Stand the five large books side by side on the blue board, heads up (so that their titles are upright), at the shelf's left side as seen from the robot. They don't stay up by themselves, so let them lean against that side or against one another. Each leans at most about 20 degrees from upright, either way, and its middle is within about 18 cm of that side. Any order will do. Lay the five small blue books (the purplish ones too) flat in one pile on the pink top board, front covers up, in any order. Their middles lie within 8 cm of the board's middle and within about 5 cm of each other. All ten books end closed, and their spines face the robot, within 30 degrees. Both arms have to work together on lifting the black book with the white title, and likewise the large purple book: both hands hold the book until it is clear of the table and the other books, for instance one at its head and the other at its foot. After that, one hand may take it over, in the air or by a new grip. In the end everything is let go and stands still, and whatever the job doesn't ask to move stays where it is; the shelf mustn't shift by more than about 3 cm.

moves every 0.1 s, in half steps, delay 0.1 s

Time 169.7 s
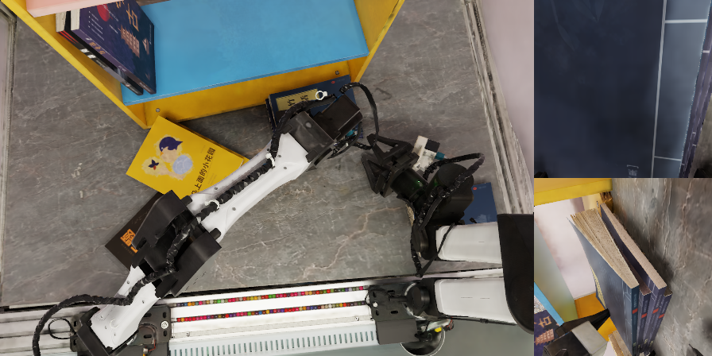C580 R554678297445534576507593463070 L515686306491592539518540410085

L488498525
L487498525
L486498531
L486498531
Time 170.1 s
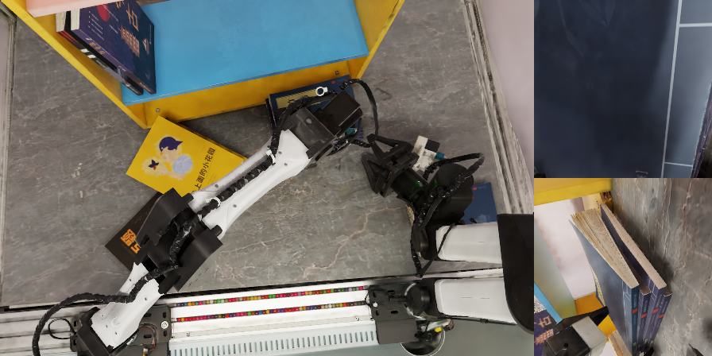C580 R554678297445534576507593464070 L515686307491592538516539409085

L486498531
L485496529504494497500
L485496529506494499500
L485496529506494499500
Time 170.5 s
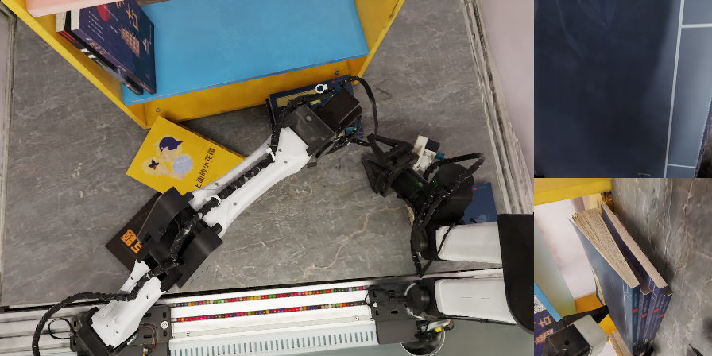C580 R554678297445534576507593464070 L515686307491592537516538409085

L485496529506494499500
L487496527506494499500
L490496522506496499500
L490496522506496501500
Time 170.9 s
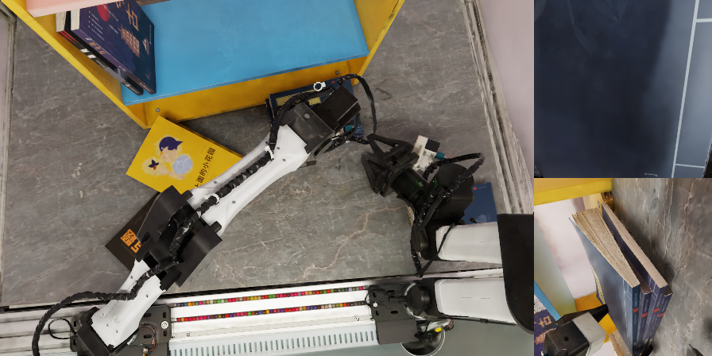C580 R554678297445534576507593464070 L515686307491593536517537409085

L490496522506496501500
L490496522506496501500
L490496522506496499500
L490496522506496499500
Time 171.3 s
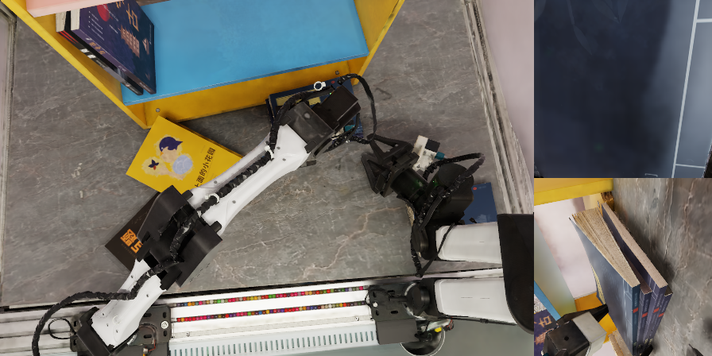C580 R554678297445534576507593464070 L514686307491593536517537409085

L490496522506496501500
L490496522508496500500
L490496522508496500500
L490496522508496500500
L489484529508496500500
L486472535508496500500
L486464535508496500500
L486456535510496500500
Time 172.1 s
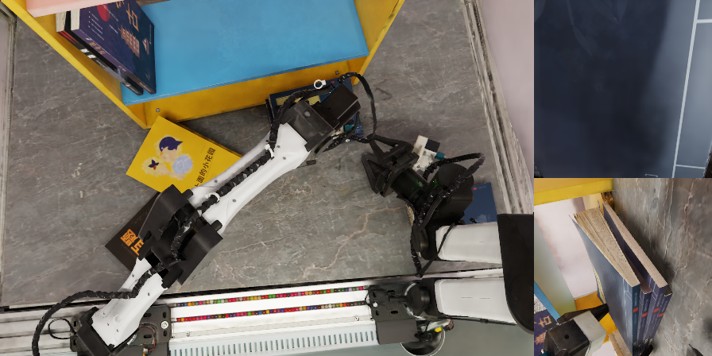C580 R554678297445534576507593464070 L515686307491593534517535408086

L486448535512496500500
L486440535514496499500
L486434535514496499500
L486430535516496499500
